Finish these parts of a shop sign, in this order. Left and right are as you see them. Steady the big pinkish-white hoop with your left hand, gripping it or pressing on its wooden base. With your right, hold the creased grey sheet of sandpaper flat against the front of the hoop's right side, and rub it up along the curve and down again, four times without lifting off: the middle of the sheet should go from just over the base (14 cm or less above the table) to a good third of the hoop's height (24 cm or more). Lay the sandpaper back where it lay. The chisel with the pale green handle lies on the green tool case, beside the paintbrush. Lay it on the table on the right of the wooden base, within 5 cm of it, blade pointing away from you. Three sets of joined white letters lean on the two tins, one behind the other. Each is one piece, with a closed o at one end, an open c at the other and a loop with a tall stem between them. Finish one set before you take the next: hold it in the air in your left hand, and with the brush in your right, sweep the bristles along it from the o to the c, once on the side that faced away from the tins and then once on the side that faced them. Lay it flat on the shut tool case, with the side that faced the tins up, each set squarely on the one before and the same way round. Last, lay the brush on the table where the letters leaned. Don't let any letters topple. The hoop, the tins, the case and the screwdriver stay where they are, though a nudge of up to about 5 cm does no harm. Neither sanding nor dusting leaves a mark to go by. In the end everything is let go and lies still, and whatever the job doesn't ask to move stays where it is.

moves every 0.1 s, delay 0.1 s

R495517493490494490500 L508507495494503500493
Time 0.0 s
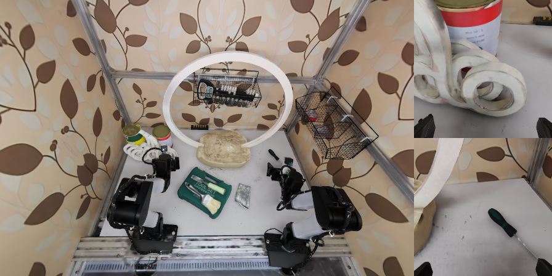C549 R606700379506526596600504492094 L450706389488548587599500514093

R490534485479489480500 L515513490489507501493
R480537477473480468500 L533506491487514500476
R472532472471472461500 L549493497488519499480
R463522470472463457500 L565477507490524499464
R460517469472458455500 L572473511489526499473
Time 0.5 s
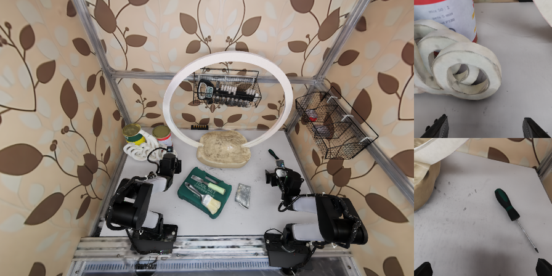C549 R600706373500545589594469516094 L463707388502559581600500497055

R460515466472455455500 L574480513486527501461
R461516461471453455500 L574492512483526503474
R463516456470451457500 L573506512482526506477
R466515453470449459500 L572511512483525507489
R469513452471448462500 L566514512486522507490
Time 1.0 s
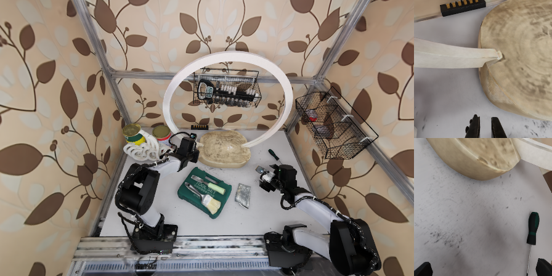C549 R586706366486567573549441564094 L491700397525568569595498467006

R471513450472447463500 L560514513489519507500
R472515451471446465500 L543512509493514505500
R474516451471446467500 L530509506495510504500
R476516455473447470500 L514505501497506503500
R477515458475449473500 L508500501498504502500
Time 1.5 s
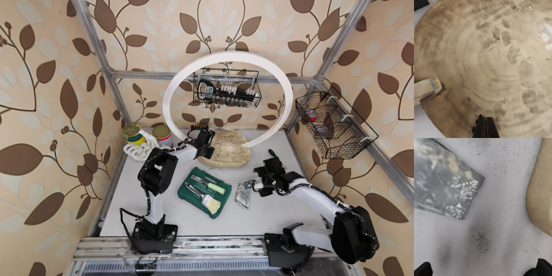C549 R569708353483591537465459585094 L511706403533577554586498450000

R479515461477453476500 L505498500499503501500
R482513464479456478500 L505498501
R486512467481462481500 L505498501
R488511469483466483500 L504498501
R492510472485472486500 L504498501
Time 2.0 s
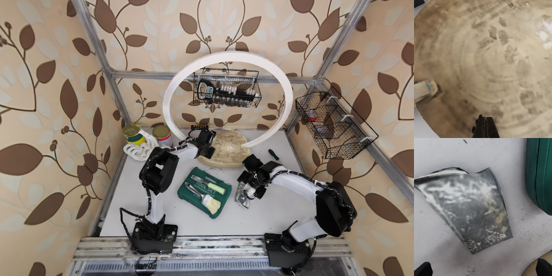C549 R558713345493599512419487558094 L511706403533578553586499448000

R494508474487476487500 L503499500
R498505478489483490500
R501503481491488491500
R506501483492493493500
R508499485493495494500
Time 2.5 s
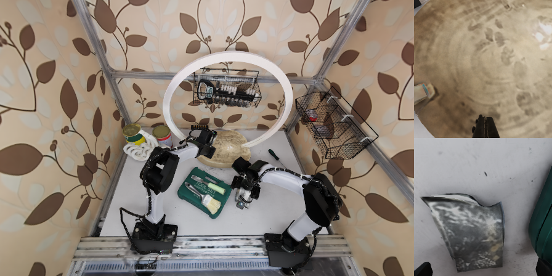C549 R554716342498600506409496541094 L512705403534578552585499447000

R508499485493497494500
R508499486493498494500
R508499486493498494500
R508499486494498495500
R508500488495499496500
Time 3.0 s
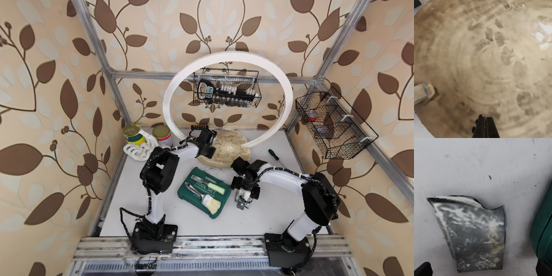C549 R554716340500600503408499539094 L512705403534578552585499447000

R506500491496500497500
R504500495
R502500498
hold
hold
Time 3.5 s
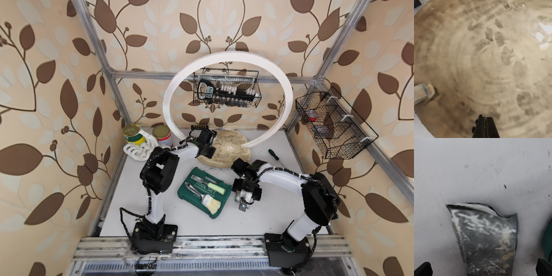C549 R556716338503600499408504538094 L512705403534578552585499447000

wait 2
R496504503502500502500
R493507504503501503500
R492515502503500503500
R493523498
R497528495500500500500
R498528496
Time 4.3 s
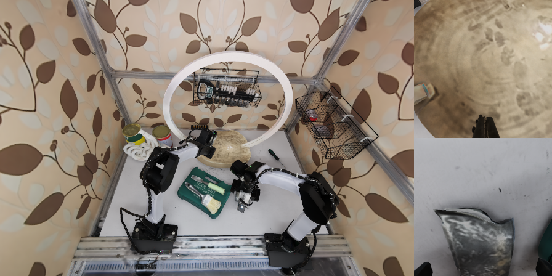C549 R554721337503600500407502537094 L512705403534578552585499447000

R499524498500501501500
R500522498500501501500
R500517498
R501513497500501500500
R501508498
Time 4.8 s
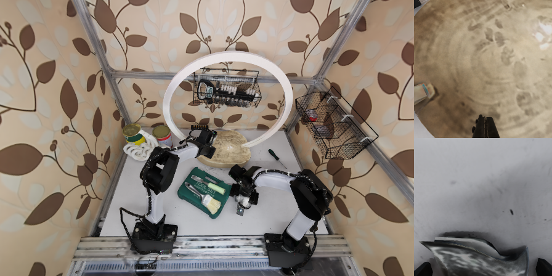C549 R555727336504600499407504537094 L512705403534578552585499447000

R500506498
R500506498
R500506498
R500506498500501500495
R500506498500501500495
R501506498500501500490
R502505497499501500490
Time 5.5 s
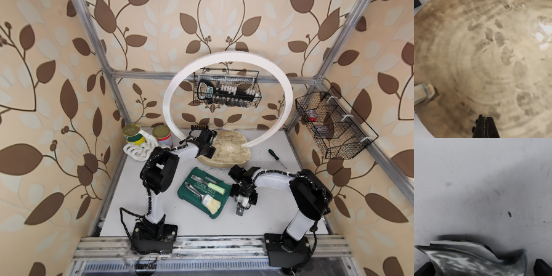C549 R554728337502600500407502537086 L512705403534578552585499447000

R504505497499501499490
R505505496499501499490
R505505496499500499490
R505505496499500499490
R505504496498500498495
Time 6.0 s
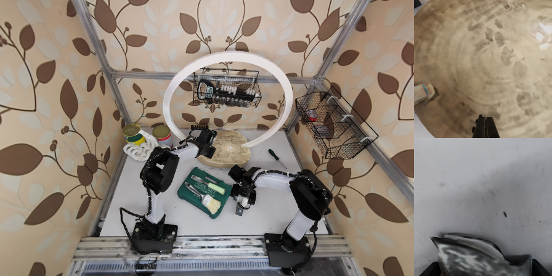C549 R554728337502600501407501537078 L512705403534578552585499447000

R505504496498500498495
R505504496498500498495
R505504496498500498505
R505504496
R505504496
R505504496
R505504496
R505504496
R505504496
R505504496
R505504496
R505504496
R505504496
R505504496
R506500494498502498500
R507495493497503498500
R506486500500510501500
R505478508503516505500
R510470517508525511500
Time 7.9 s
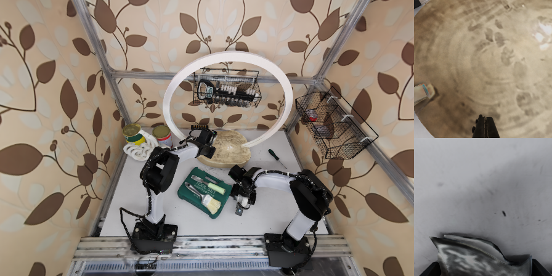C549 R554727337502600501409501542078 L512705403534578553585499447000

R512464527512532516500
R514464533516537521500
R511466538518538523500
R510467540519538525500
R508465544521538527500
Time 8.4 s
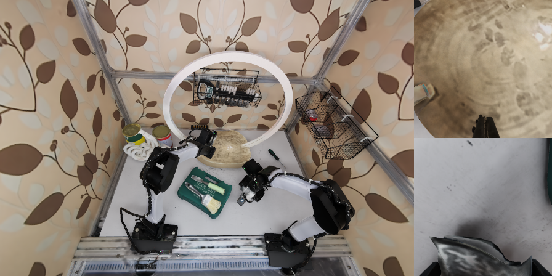C549 R563719347488598519438478576078 L512705403534578553585499447000

R508462547523538529500
R508459550524537530500
R508456552525536531500
R509453554527535532500
R510450554528534533500
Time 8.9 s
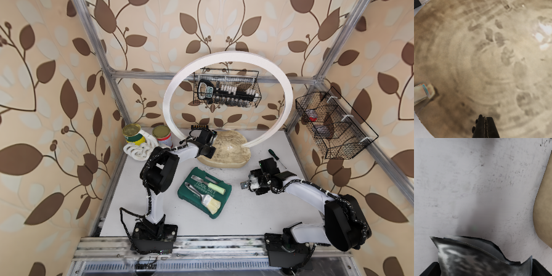C549 R569713358478587544484453587078 L512705403534578553585499447000

R512446554529533534500
R514442554530532536500
R516439554531531537500
R518436552532530538500
R519434551533529539500
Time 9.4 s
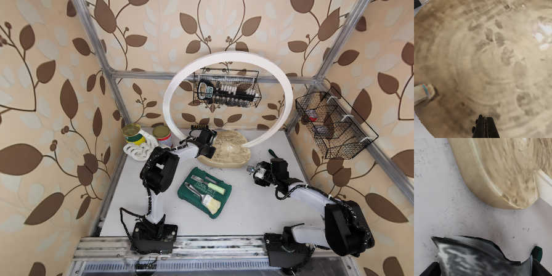C549 R578704374478564574545439565078 L512705403534578553585499447000

R520436548532527540500
R522438545531526541500
R524438542531524542500 L500499501
R527436539532523543500 L500498502501500499500
R528438536532521543500 L502500502
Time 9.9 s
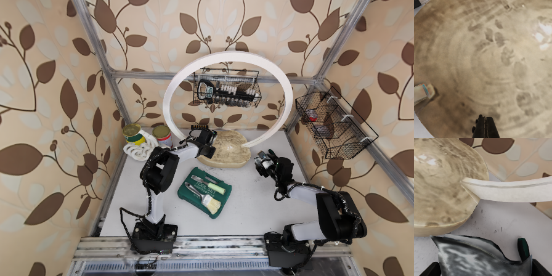C549 R586697388484538591586460532078 L512705403534578553585499447000

R528439534532520543500 L504502502
R528448532530518540500 L505507501
R528454531527516537500 L506512500
R523460535523513530500 L505514499
R517460539521510524500 L504515498
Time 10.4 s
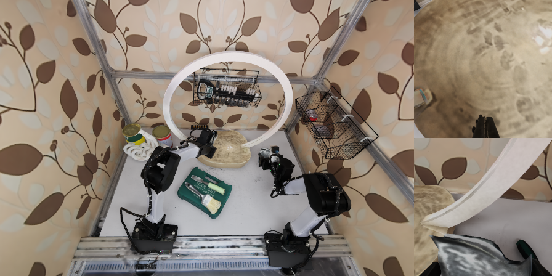C549 R595697397495522597600500505078 L514707404535577553585499447000

R509460541518507516500 L501515496
R504464539516505511500 L499518494
R501467533514503507500 L498518493
R498470528513502505500 L498516494497500501500
R497470520512501503500 L498513494
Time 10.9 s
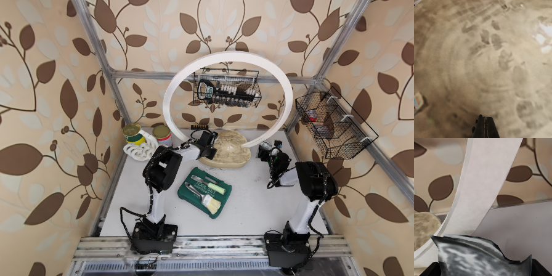C549 R597698409498517599599514499078 L514710405535576554584499446000

R498468516512501502500 L498511494
R499466512512501501500 L498509495
R500466511512501500500 L498509494
R501466510512501500500 L497509494
R501467510512501500500 L497509495
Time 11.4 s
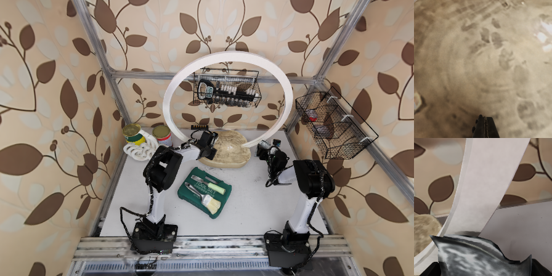C549 R596698411498517599599516499078 L514711404535577554584499446000

R501466510512501500500 L498507496
R501466510512501500500 L500503498
R500469508511500500500
R500478504508500500500
R500487501505500500500
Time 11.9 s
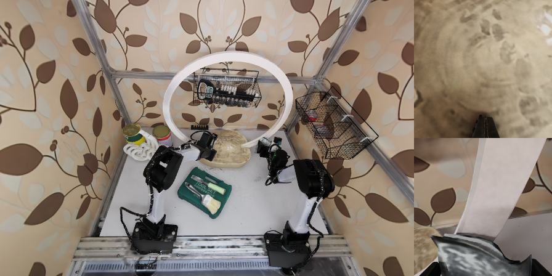C549 R596692413499509600599516500078 L514712404535577553585498447000

R500492500
R500495500
R500497500
R500498500
R500498500
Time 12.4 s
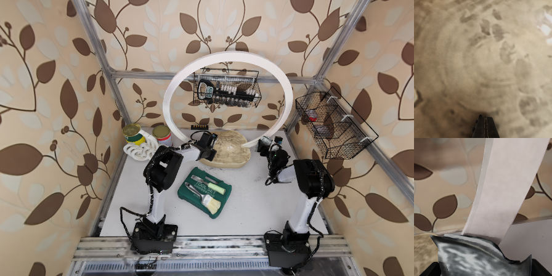C549 R596690414499506600599516500078 L514712404535577553585499447000

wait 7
L500502500
L500502500
L500504500
L500505500
L500506500
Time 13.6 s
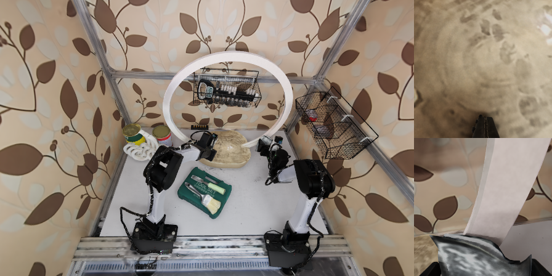C549 R596690414499506600599516500078 L514712404535577553585499447000

L499507499
L499507499
L499507498
L498507498
L498507498
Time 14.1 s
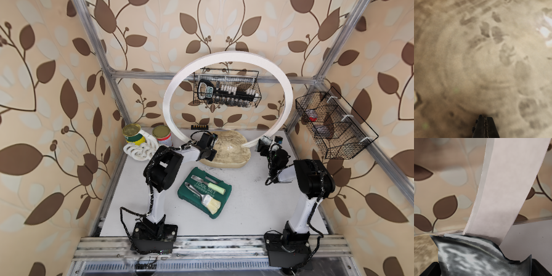C549 R596690414499506600599516500078 L514712404535576554585499447000

L498507498
L498507498
L498507498
L498507498
L498506498
L498506498
L498506498
L498506498
L498506498
R503504507494502501500 L498506498
R507508514489504502500 L498506498
R517477513498503495500 L498506498
R526448508508501488500 L498506498
R532425499500495478500 L498506497
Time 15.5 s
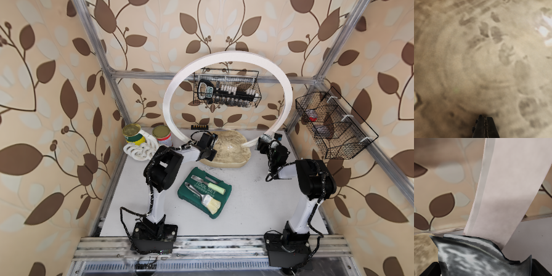C549 R597687417499511599599513499078 L514712404536576554585499447000

R536410493490489471500 L498506497
R528422497490494477500 L497507497
R516455503491498486500 L497506497
R494547506489496504500 L497507497
R484608508489493517500 L497506497
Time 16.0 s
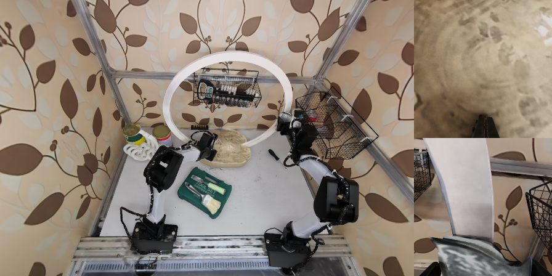C549 R610647417500502600600490500078 L515712404536576554585498447000

R472617504502501527500 L497506497
R465592502518511531500 L497507497
R472553505515509520500 L497506497
R476550509501499508500 L497507497
R505507500484492490500 L497506497
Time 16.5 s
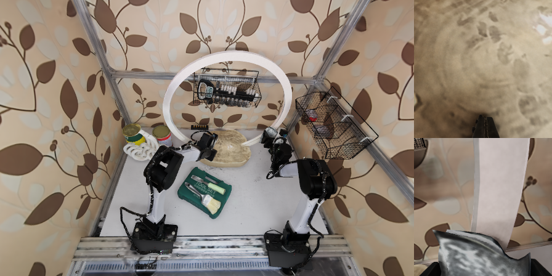C549 R600678419505494600599515496078 L515712404536576554585498447000

R526472492472488477500 L497506497
R530446493473490474500 L497506497
R530426496483495476500 L497506497
R513483501487496489500 L497506497
R500552507484496500500 L497506497
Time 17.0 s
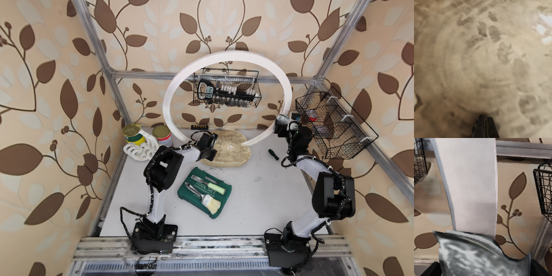C549 R610645418500500600600491500077 L515712404536576555585498447000

R488601507492500517500 L497506497498500502500
R479607504506505529500 L497506497
R466609503507505529505 L496506497498499502500
R500500500500500500500 L496506497498499502500
R500500500500500500500 L496506497
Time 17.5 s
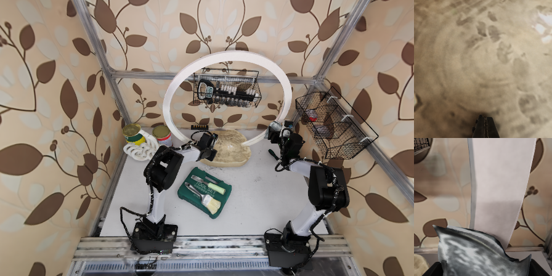C549 R604669420501499600600507499074 L515712404536576554584498446000

R502497497491497495500 L497506497498500502500
R499507499494498498505 L497506497497500502500
R502520501493499499500 L497506496497500502500
R503517501495499499500 L497506497
R504514501496499499500 L497506497498500502500
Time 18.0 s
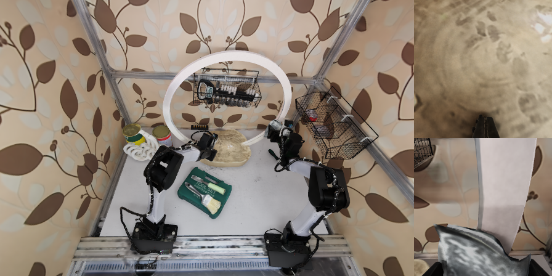C549 R604665419499504600600503501074 L515712404536576554584498446000

R504513501497500499500 L497506497498500502500
R502512501497500499500 L496506497498500502500
R502511501 L496506497498500502500
R502510501 L496506497498500502500
R501507501 L496506497498500502500
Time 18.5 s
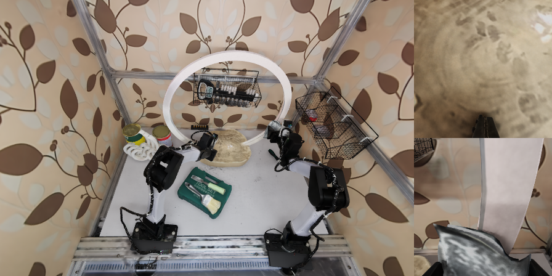C549 R604667420498506600600502502074 L515712404536576554584498446000

R500504500 L496506497498500502500
L497506497498500502500
L496506497498500502500
L496506497498500502500
R500506495498500501500 L496506497498500502500
R500511491495500501500 L496506497498499502500
R500525480487500502500 L496506497498499502500
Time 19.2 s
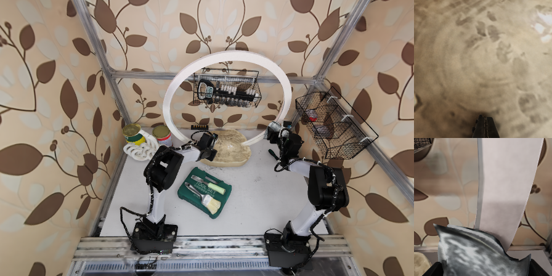C549 R604669419498508600600502502074 L515712404536576554584498446000

R499533470481500502500 L496506497498500502500
R496536460474500503500 L497506497498500502500
R493538456469500503500 L497506497498500502500
R491541456465500503500 L496506497498500502500
R490547454461500503500 L497506497498500502500
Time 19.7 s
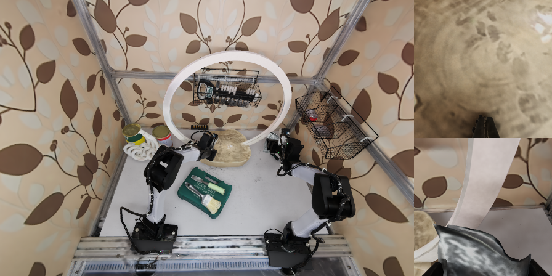C549 R604683408498536593600505501074 L515712404536576554584498446000

R489550453458500503500 L497506497498500502500
R486544453458499502500 L497506497498500502500
R486536454459500502500 L497506497498500502500
R486536453459500501500 L497506497498500502500
R487540451457500501500 L497506497498500502500
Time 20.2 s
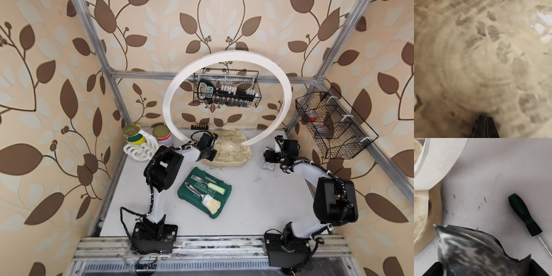C549 R600701393495578562600507499074 L515712404536576554584498446000

R487544448456500500500 L497506497498500502500
R488542450457500500500 L497506497498500502500
R488537453459500499500 L497506497498500502500
R489534462464499499500 L497506497498500502500
R489532469468499499500 L497506497498500502500
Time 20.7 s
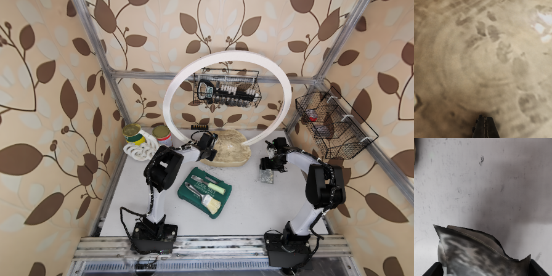C549 R596717380495598521600506498074 L515712404536576554584498446000

R492528476476499499500 L497506497498500502500
R493525481482500499500 L497506497497500502500
R496517484488500498500 L497506497498500502500
R496514487491500498500 L497506497498500502500
R496516486492500498500 L497506497498500502500
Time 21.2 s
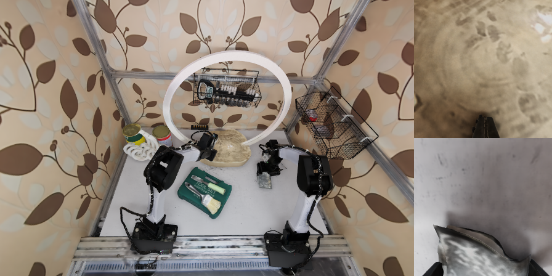C549 R594727376495600500600505498074 L515712404536576554584498446000

R497517486492500498500 L497506497498500502500
R497517486492500498500 L497506497498500502500
R496517486492500498500 L497506497498500502500
R496517486492500498500 L497506497497500502500
R497517486492500498500 L497506497498500502500
R497517486492500498500 L496506497498500502500
R497517486492500498500 L496506497498500502500
R497517486492500498500 L497506497498500502500
R496517486492500498500 L496506497498500502500
R497517486492500498500 L496506497498500502500
R497517486492500498500 L497506497498500502500
R497517486492500498500 L496506497498500502500
R497517486492500498500 L496506497498500502500
R497517486492500498500 L496506497498500502500
R500500500500500500500 L496506497498500502500
L496506497498499502500
L496506497498499502500
L496506497498500502500
R500501497498500499519 L497506497498500502500
R500501494497500499519 L497506497498500502500
R500495496498501500513 L496506497498500502500
R500490497 L497506497498500502500
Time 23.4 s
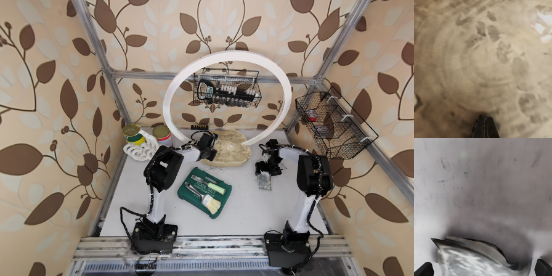C549 R594727376494600501600506498091 L515712404536576554584498446000

R500476512507504501500 L497506497498500502500
R501461527517506501500 L497506497498500502500
R502449539529510503500 L496506497498500502500
R503440547539512505500 L497506497498500502500
R503441545545514507495 L497506497498500502500
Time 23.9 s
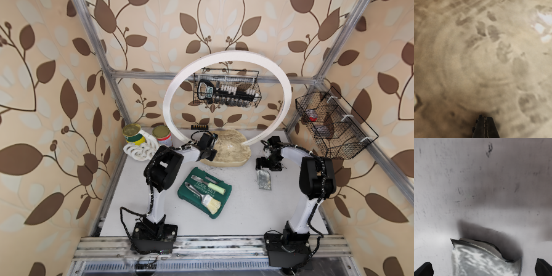C549 R594716385493597523599508494092 L515712404536576554584498446000

R504447543546515509495 L497506497498500502500
R503448543548514510494 L497506497498500502500
R503443547550513512500 L496506497498500502500
R504437547552511512495 L496506497498500502500
R504432545553510513500 L497506497498500502500
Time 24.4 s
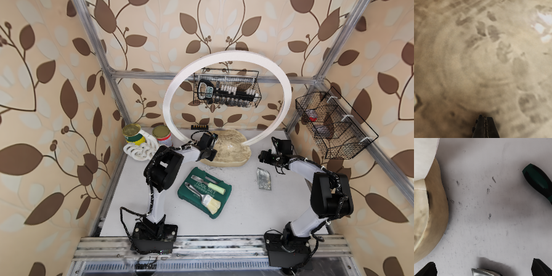C549 R596704395491573568596525486084 L515712404536576554584498446000

R504430541553508512500 L497506497498500502500
R505428537553507512500 L497506497498500502500
R506433534550507511500 L497506497498500502500
R507445529545506511500 L496506497498500502500
R507465527535505509500 L497506497498500502500
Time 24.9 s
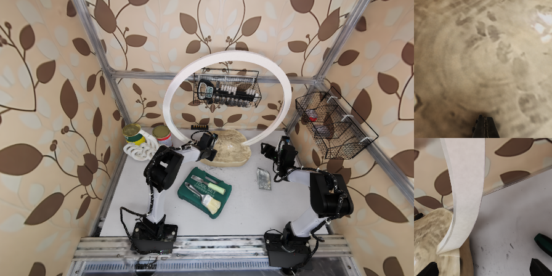C549 R598691407491528596590543495082 L515712404536576554584498446000

R507477526528505508500 L497506497498500502500
R505480527521504506500 L497506497498500502500
R504478529516504504500 L497506497498500502500
R504471530514503503500 L497506497498500502500
R504473529511503502500 L497506497498500502500
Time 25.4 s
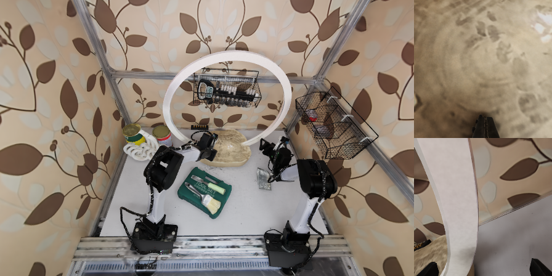C549 R599692416493511599587549500082 L515712404536576554584498446000

R502481526508502502500 L497506497498500502500
R501486524505502501500 L497506497498500502500
R500489518504501501500 L497506497498500502500
R500491514503501501500 L497506497498500502500
R499494509 L497506497497500502500
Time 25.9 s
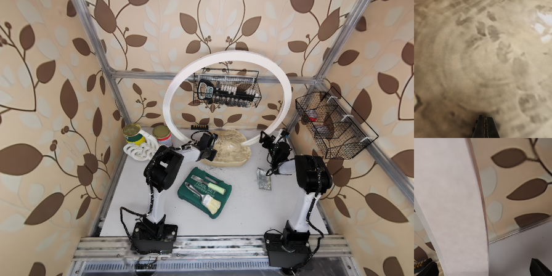C549 R599687425494503600587549503082 L515712404536576554584498446000

R499496506 L497506497498500502500
R499497504 L497506497498500502500
R499496504 L496506497498500502500
R499496504 L496506497498500502500
R499496504 L497506497498500502500
R499496503 L496506497498500502500
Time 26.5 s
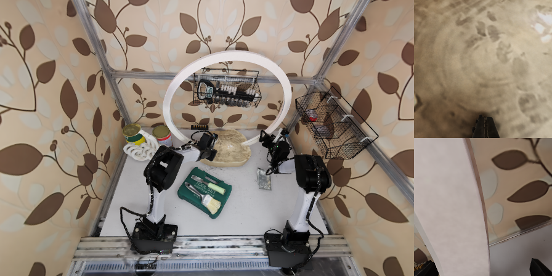C549 R600686426495503600587550503082 L515712404536576554584498446000

R498498502 L496506497498500502500
R498500501 L496506497498500502500
R498500500 L496506497498500502500
L496506497498500502500
L496506497498500502500
